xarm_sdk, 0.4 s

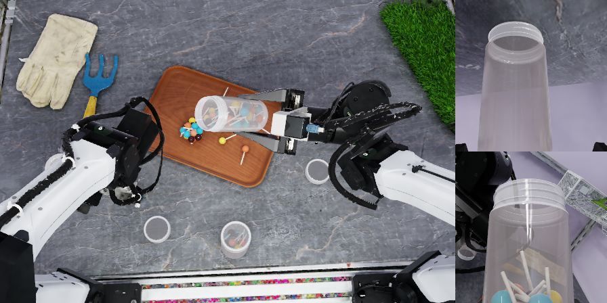R 273 8 255, 15 99 3, 86 -15 49, 54. L 230 330 101, 18 68 -71, -96 29 3, 82. Camera -17 46 864, 35 -2 -94, -4 -100 1
right.set_servo_cartesian([273.3, 7.8, 255.2, 86.3, -60.4, 174.5])
right.set_gripper_position(490)
left.set_servo_cartesian([230.1, 329.8, 101.3, 177.3, 44.9, -108.9])
left.set_gripper_position(746)

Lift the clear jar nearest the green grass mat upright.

right.set_servo_cartesian([273.3, 7.9, 255.1, 86.3, -60.4, 174.4])
right.set_gripper_position(116)
left.set_servo_cartesian([247.4, 346.7, 72.5, 180.1, 44.7, -109.6])
left.set_gripper_position(742)
